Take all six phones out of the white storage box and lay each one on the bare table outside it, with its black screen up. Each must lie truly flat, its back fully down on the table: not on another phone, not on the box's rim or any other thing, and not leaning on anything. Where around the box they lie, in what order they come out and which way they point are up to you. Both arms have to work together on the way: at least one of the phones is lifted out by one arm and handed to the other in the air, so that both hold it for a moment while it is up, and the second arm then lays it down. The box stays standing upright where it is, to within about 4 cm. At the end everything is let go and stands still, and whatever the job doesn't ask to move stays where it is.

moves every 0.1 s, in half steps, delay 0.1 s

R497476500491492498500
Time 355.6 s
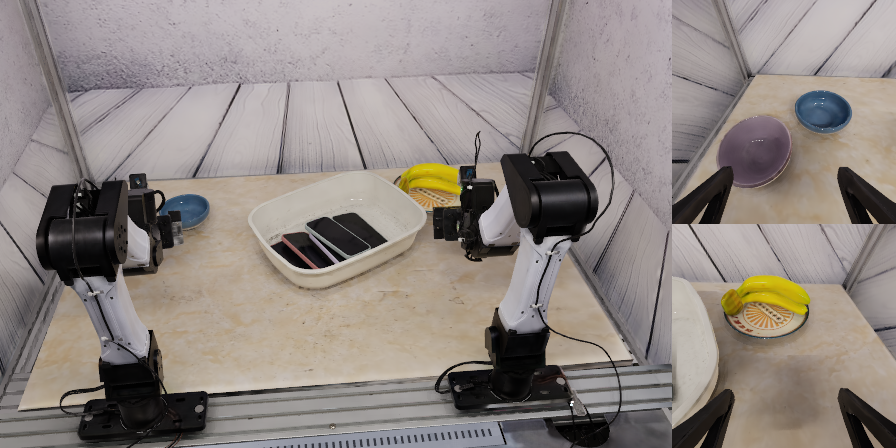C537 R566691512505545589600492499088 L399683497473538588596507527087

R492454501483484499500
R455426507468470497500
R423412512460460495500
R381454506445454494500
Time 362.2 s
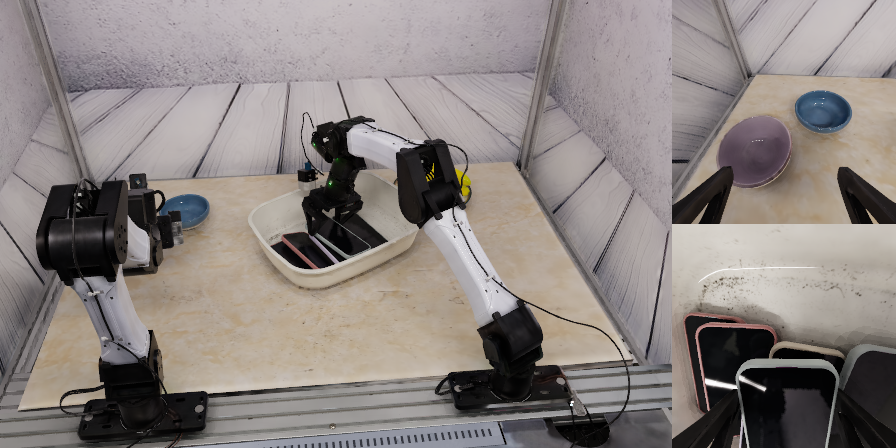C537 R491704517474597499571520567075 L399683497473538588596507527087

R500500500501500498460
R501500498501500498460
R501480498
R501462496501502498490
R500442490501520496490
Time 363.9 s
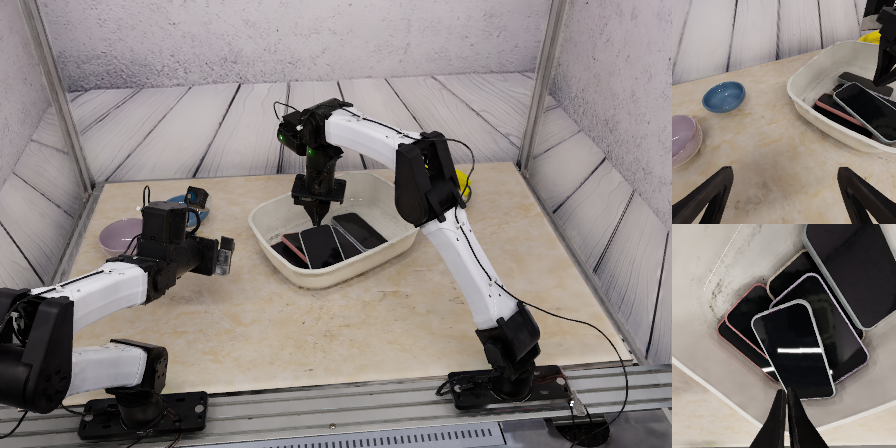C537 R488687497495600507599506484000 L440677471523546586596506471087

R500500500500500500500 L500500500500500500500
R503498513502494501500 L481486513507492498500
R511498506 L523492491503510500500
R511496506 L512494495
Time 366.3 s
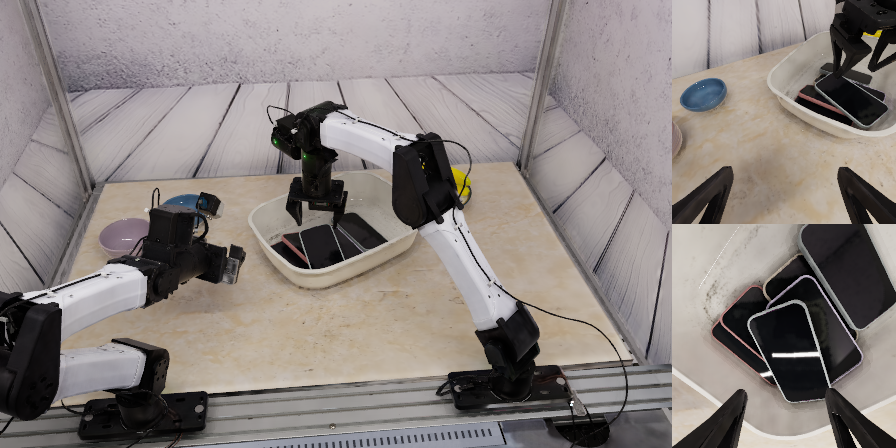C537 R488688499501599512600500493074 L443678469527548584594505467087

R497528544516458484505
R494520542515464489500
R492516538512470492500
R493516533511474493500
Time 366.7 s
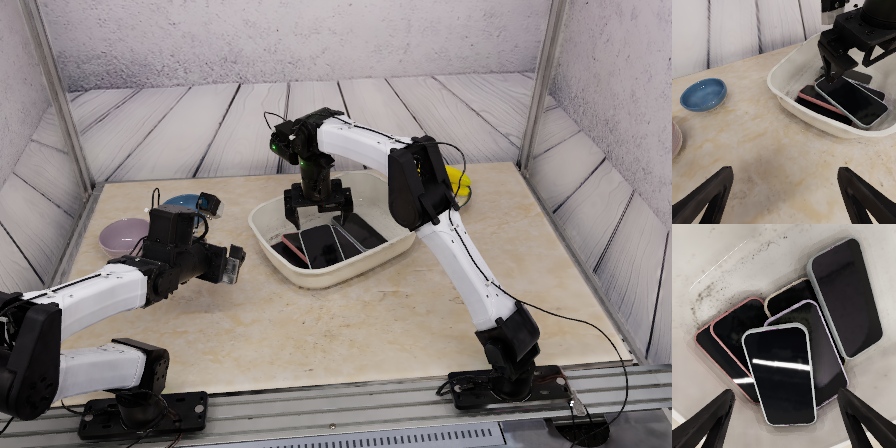C537 R489691504506598518599492511087 L443678469527548584594505467087

R491516529508478494500
R492516525508482494500
R492516519505486497500
R493516515504492498500
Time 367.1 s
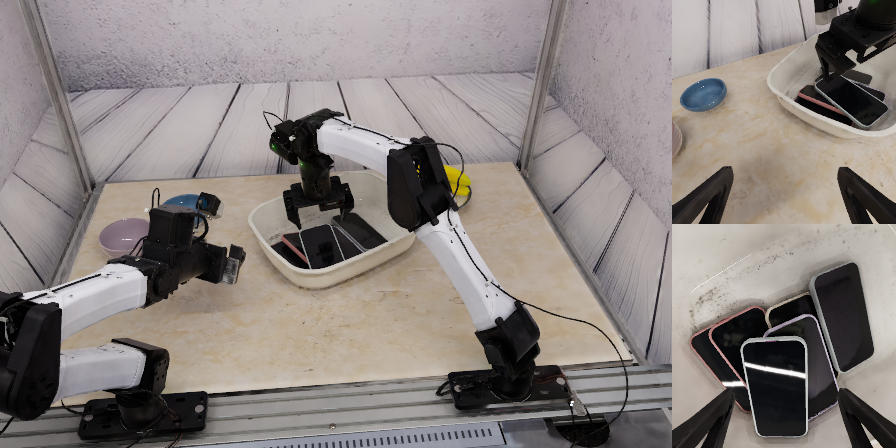C537 R489691506507597522598489519087 L443678469527548584594505467087

R491514511503494500500
R492514509
R494516508
R494516508
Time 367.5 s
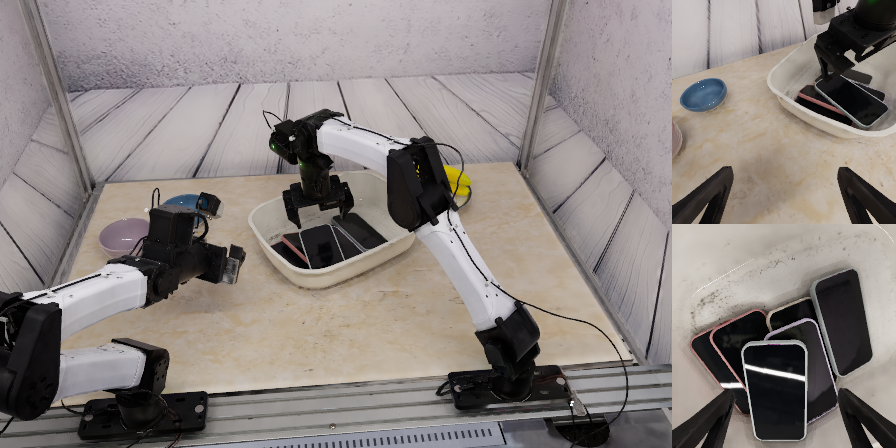C537 R489691507507597524597488521087 L443678469527548584594505467087

R495514506
R496512505
R497508503
hold
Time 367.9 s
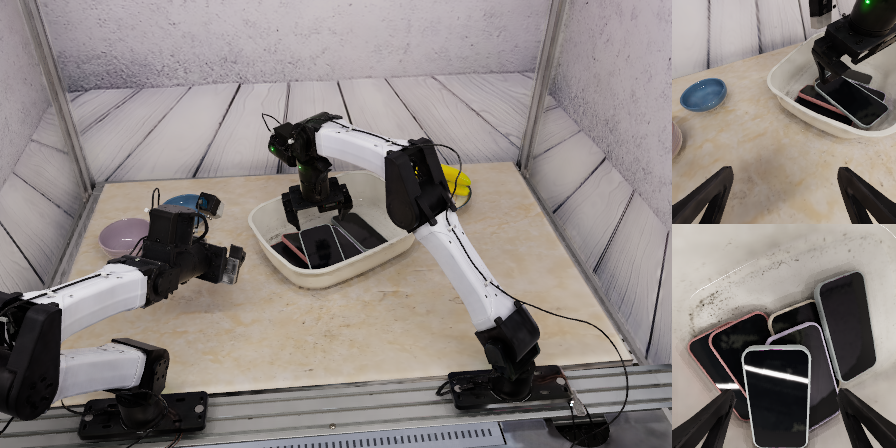C537 R489693508507597524597488522087 L443678469527548584594505467087

hold
R500494500
R500494500
R500496500
R500496500
R500496500
R500496500
R500496500
R500496500
R495510496498500499500
R491522492497498497500
R486532491495498496500
R488534493495498496500
R492536494494498495500
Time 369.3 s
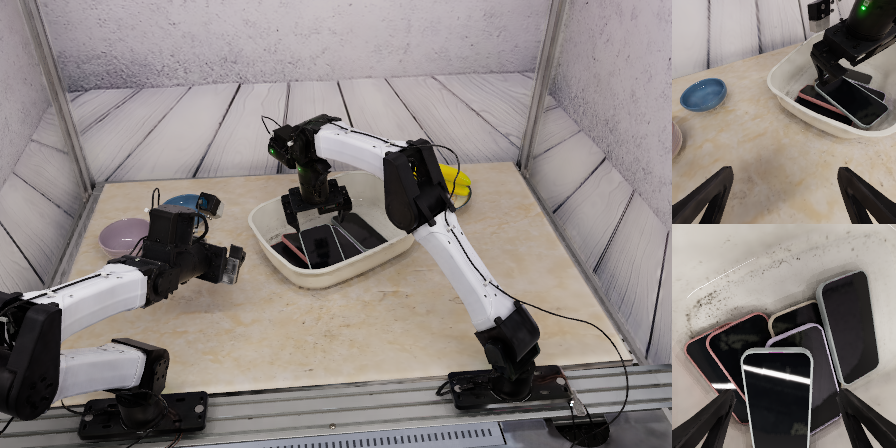C537 R488695508507597523597487523087 L443678469527548584594505467087

R494532492494498495500
R494526492495498496500
R495524491495498496500
R498526490495500496500
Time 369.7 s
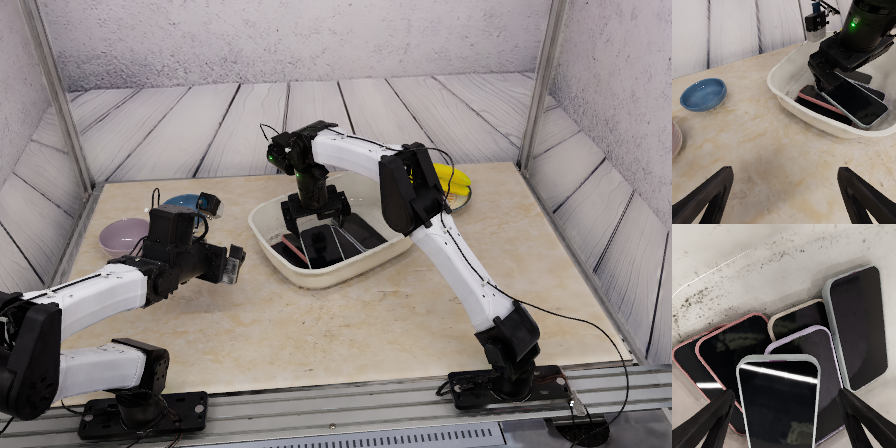C537 R488699508509597522596486523087 L443678469527548584594505467087

R500530490494500495500
R500532490494500495500
R500530490494500495500
R500524490494500495500
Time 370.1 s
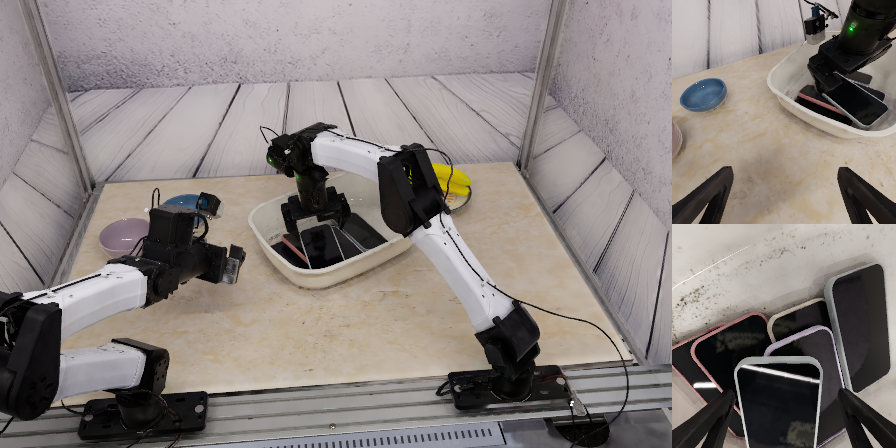C537 R488700508510597521596486523087 L443678469527548584594505467087

R500520490495500496500
R499518492
R499516492
R500516490
R499516492
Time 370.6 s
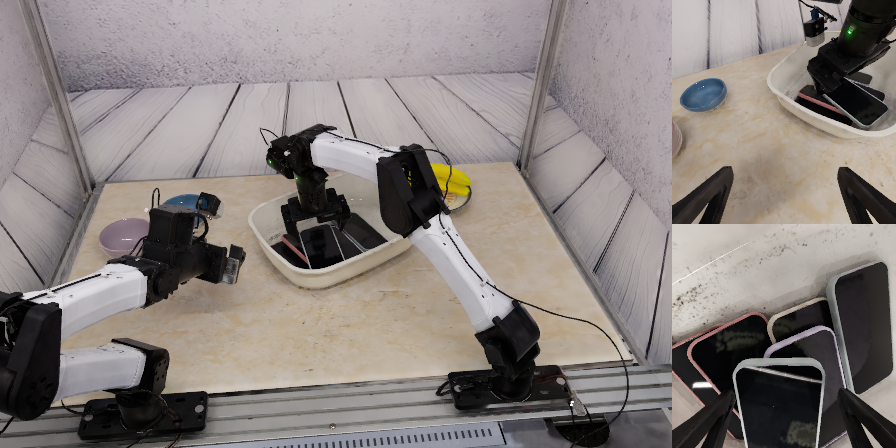C537 R488701508510597521596485523087 L443678469527548584594505467087

R499510492
R498500493
R498494496
R500494497
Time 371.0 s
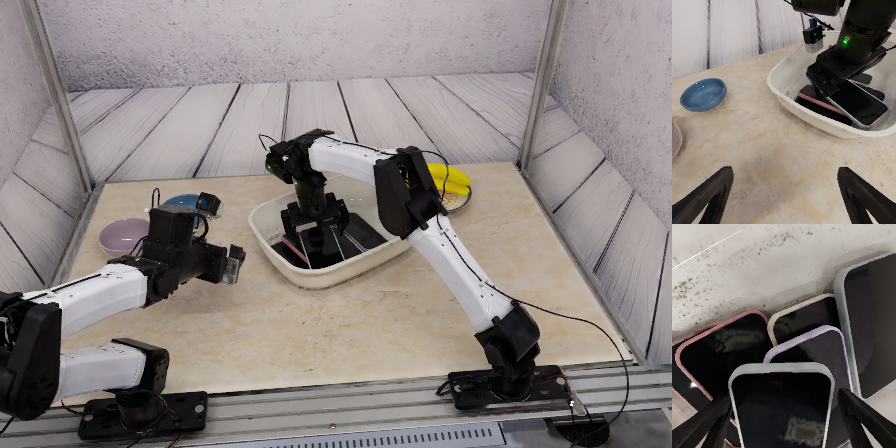C537 R488704508511598519596484523087 L443678469527548584594505467087

R501494498
R501494498
R501494498
R501494498
R500494500
R500492500
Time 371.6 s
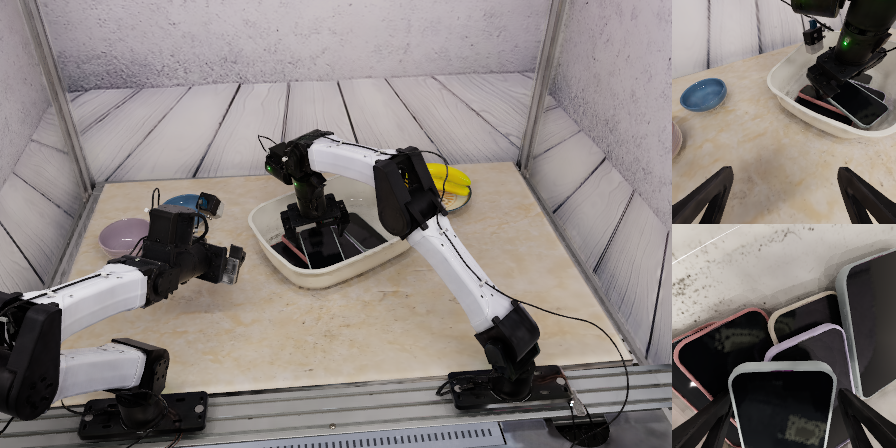C537 R488704507512598519596484523087 L443678469527548584594505467087

R500492500
R500492500502500501460
R500492500502498501460
R502492501502500501460
R502492501500500500460
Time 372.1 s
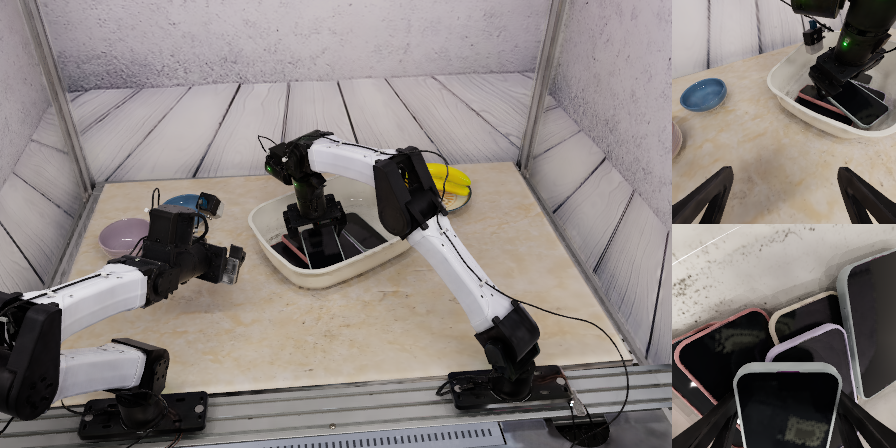C537 R488704507511598519596484523075 L443678469527548584594505467087

R502492501500500500460
R502474501
R500454503
R501432498502516507490
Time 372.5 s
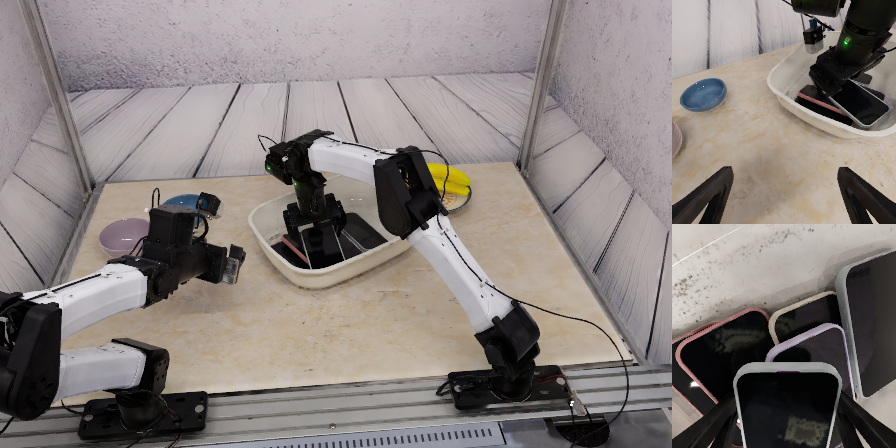C537 R488704507511598519596484523075 L443678469527548584594505467087

R501428493501532514490
R507438479499550517490
R504426473498562524490
R502422463501570524490 L518500484497506500500
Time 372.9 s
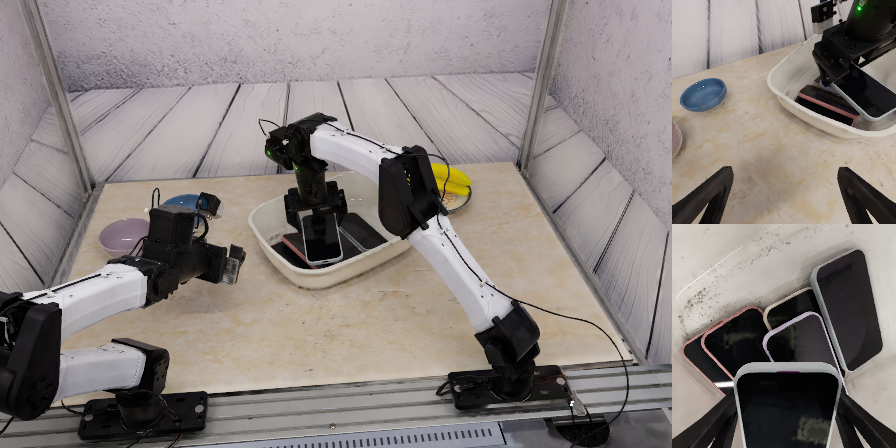C537 R489694506511598518599487509075 L443678469527548584594505467087

R500422453502574523490 L537500468494514501500
R503442437500576518490 L559502450492522501500
R503466424497576513490 L567500444490524500500
R506488424494568511490 L568498449487524500500
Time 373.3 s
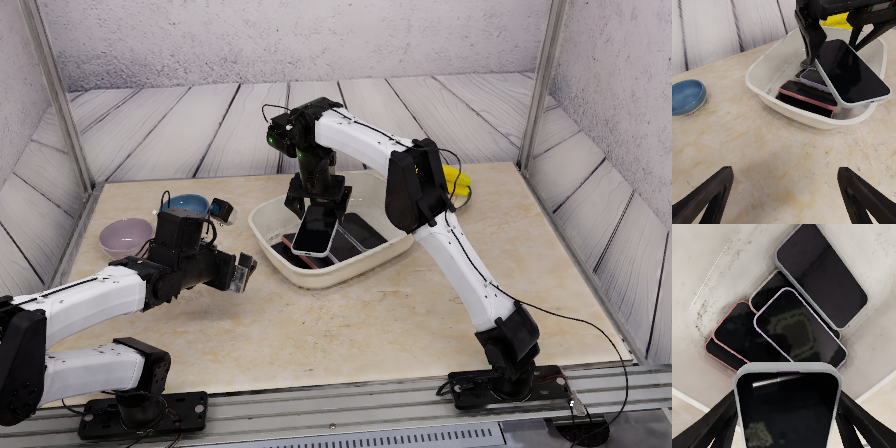C537 R490684498509598515597495475075 L451679463536550578589505455087

R500496438497562510490 L566494458486524501500
R499498455498552512490 L556484476490520500500
R493494468501546511490 L553480486491518498500
R489492478503536513490 L542484493494514498500
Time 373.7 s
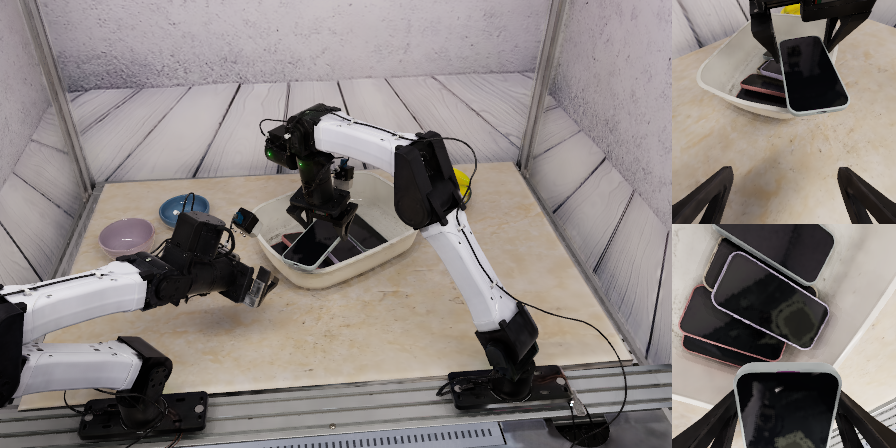C537 R493685487513599508586493450075 L462680456547556568581503441087

R490492481502530510490 L539482496495514496500
R490492484502524510490 L537478499497512495500
R489492485501520508490 L534474502498510493500
R489492491501512508490 L527470504501508493500
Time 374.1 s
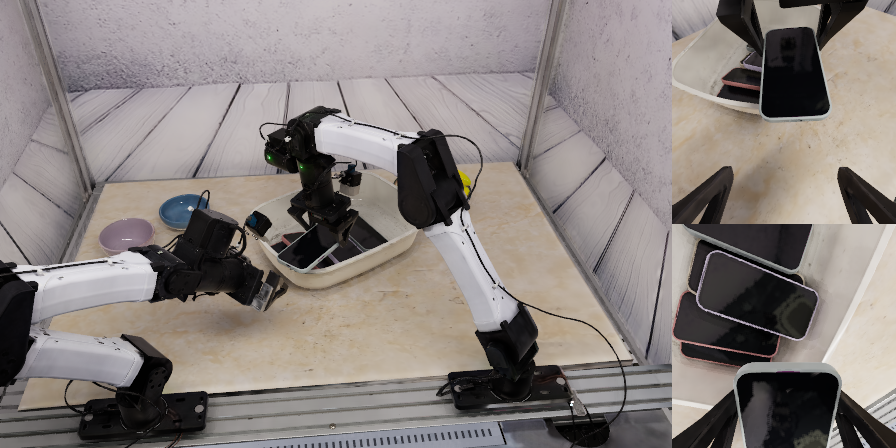C537 R493685484513599507579494438075 L466683455550561561577501436087

R489492494501508508490 L519470505504504493500
R490492497502504507490 L515472504504502493500
R491492498502502507490 L513472506505502494500
R490490500502502507490 L511472506505502494500
